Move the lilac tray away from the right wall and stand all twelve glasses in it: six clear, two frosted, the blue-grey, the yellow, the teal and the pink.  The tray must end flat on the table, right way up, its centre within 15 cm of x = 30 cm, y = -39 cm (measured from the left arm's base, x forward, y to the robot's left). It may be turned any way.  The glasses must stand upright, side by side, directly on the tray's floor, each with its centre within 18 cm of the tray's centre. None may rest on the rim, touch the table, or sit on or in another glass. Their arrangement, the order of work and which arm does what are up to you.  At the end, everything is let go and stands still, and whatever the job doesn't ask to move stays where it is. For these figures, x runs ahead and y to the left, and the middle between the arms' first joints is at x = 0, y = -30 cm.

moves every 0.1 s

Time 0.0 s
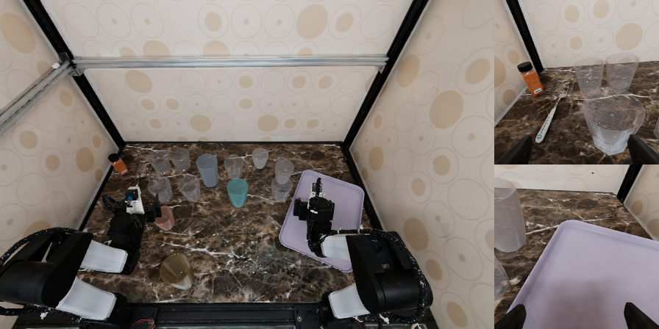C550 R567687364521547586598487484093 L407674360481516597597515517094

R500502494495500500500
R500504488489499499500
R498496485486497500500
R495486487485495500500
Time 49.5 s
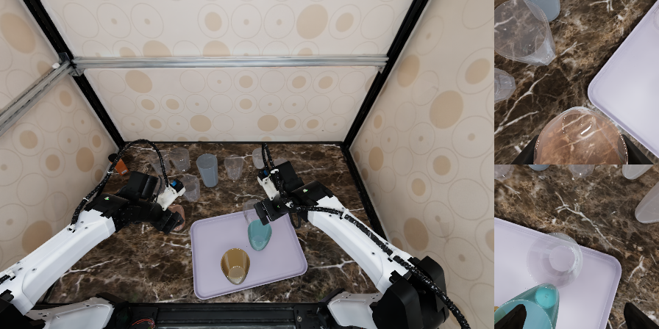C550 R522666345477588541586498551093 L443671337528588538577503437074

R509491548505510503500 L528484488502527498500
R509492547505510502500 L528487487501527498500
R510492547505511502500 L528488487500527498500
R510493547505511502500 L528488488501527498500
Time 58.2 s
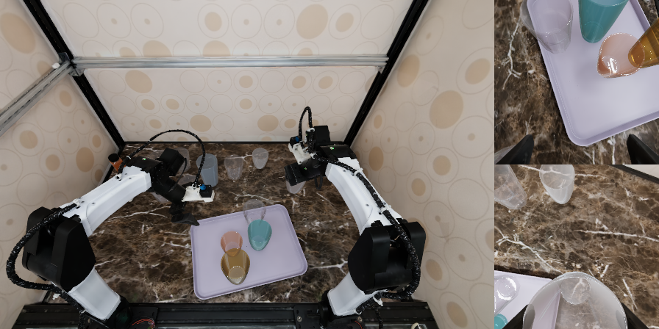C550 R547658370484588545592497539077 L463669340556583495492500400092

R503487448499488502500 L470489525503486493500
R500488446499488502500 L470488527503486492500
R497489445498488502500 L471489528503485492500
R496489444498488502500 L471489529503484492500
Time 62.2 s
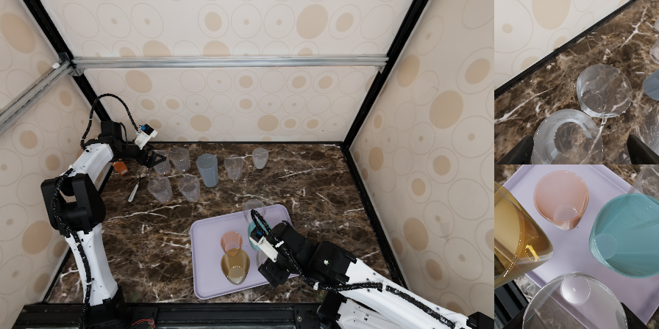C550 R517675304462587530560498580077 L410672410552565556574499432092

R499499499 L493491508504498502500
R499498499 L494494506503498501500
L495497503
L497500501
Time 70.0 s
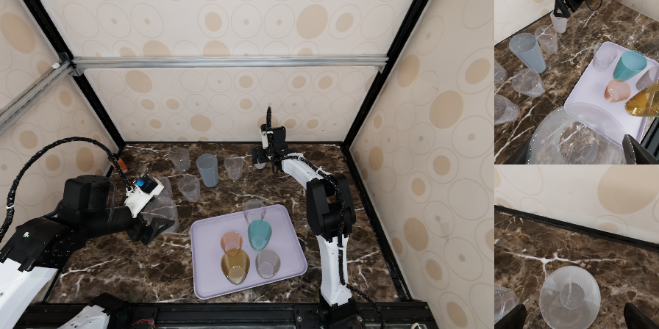C550 R520675417479565573595498530093 L449637321554566553569501428084

R495492504 L529497490506492496500
R495492504 L528501492506492495500
R496493503 L527507495506493494500
R498497502 L526510498506494493500
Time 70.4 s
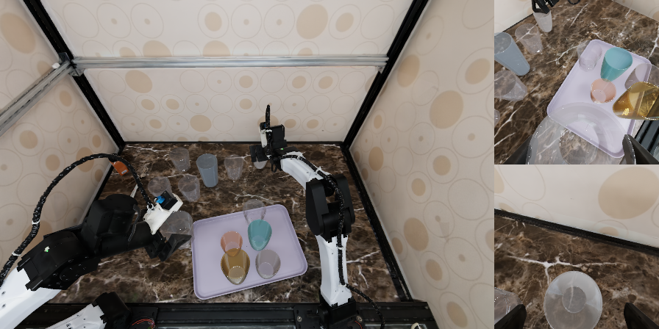C550 R518673418479564574596498529093 L460643314555566551567502426084

R500500501 L524513502507496493500
L525513504508498492500
L521516507508499492500
L519518508507499492500
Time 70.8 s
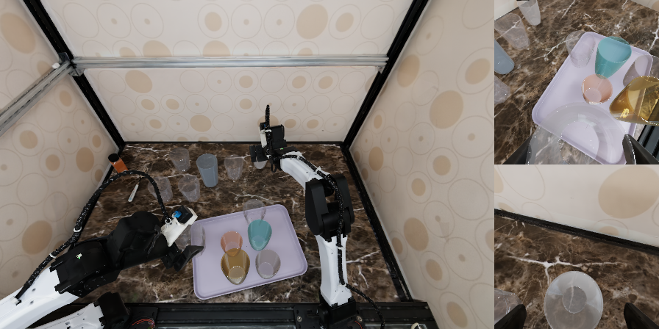C550 R518673418479564574596498529093 L466655312556566550565502424084

L515520510506499493500
L514519511506499493500
L512507511506499493500
L511504510506498493500
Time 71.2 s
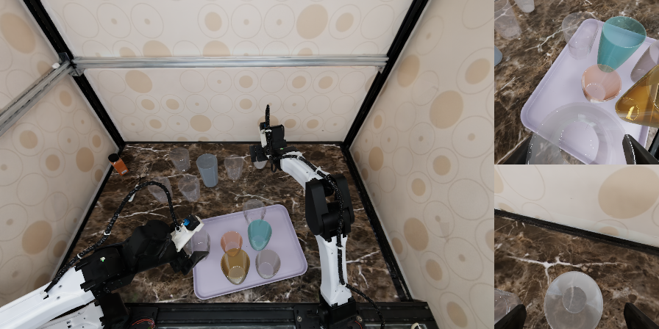C550 R518673418479564574596498529093 L467667313556567549565502424084

L510501509506498494500
L508503508505499495500
L507504507504499495500
L507501507504499495500
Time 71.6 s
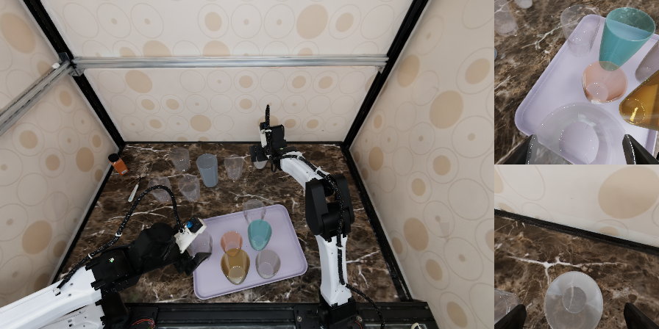C550 R518673418479564574596498529093 L468672314556567549565502424084

L507499506505499495500
L507496506505499495500
L507495505504499495500
L506495505504498496500
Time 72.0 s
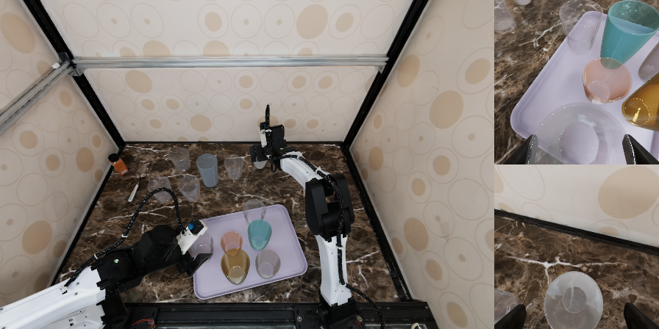C550 R518673418479564574596498529093 L469675314556567550565502424084

L505497505503498497500
L504498505503498497500
L504496504503499497500
L504493504503499496500
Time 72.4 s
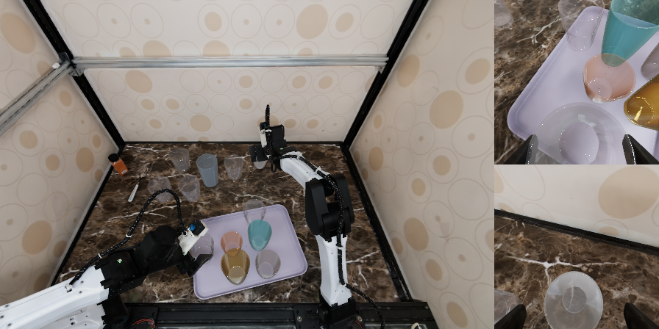C550 R518673418479564574596498529093 L469677314555567549565502424084

L504491505504498496500
L505491504504498496500
L504491504504499496500
L504491504503498496500
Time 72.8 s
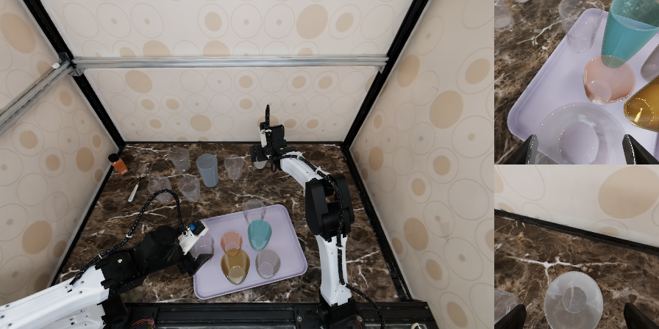C550 R518673418479564574596498529093 L469677315556566550565502424084

L503492503503499497500
L502493503502499498500
L501495502
L501496501
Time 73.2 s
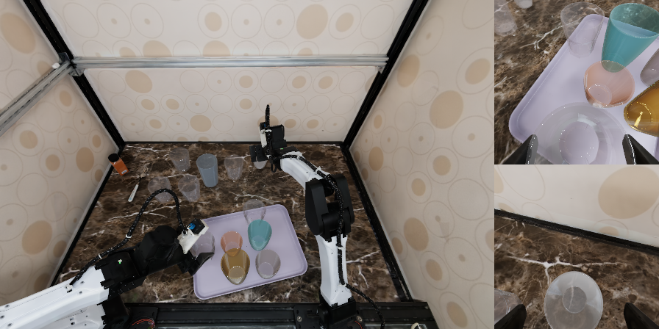C550 R518673418479564574596498529093 L470676315557565551566502425084

L501497500
L501497500
L500498500
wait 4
R498509503501499501500 L502501502503500497500
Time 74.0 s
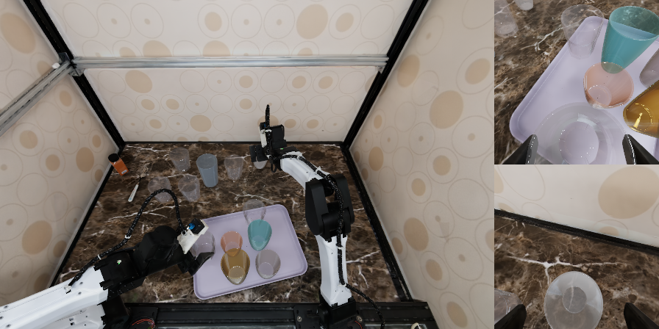C550 R518673418479564574596498529093 L470675315557564552566502425084

R496518507 L505502504505500493500
R495528510 L501514501503500496500
R495536511 L497526497500500500500
R496529509 L497521497
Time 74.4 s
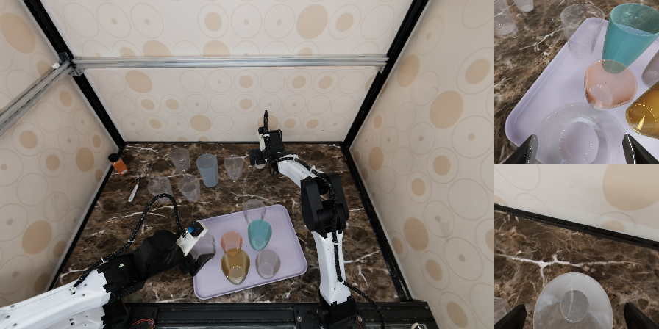C550 R518683421479565573596498529093 L470679315558562553566502425084

R497518508 L499513499
R497505506 L500505500
R498499504 L501503500
R498498502 L500505499
